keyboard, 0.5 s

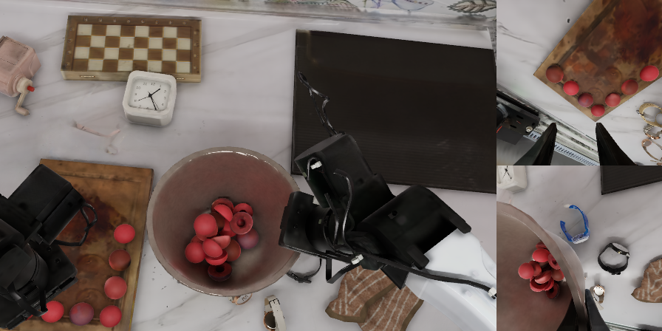R 123 704 240, -27 92 29, 94 32 -15, 8. L -204 741 158, 0 100 2, 75 -1 66, 46. Camera 863, 8 90 42, 100 -8 0

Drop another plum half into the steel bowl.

R> x8 L> a12 f30 s12 k3 q1 j2
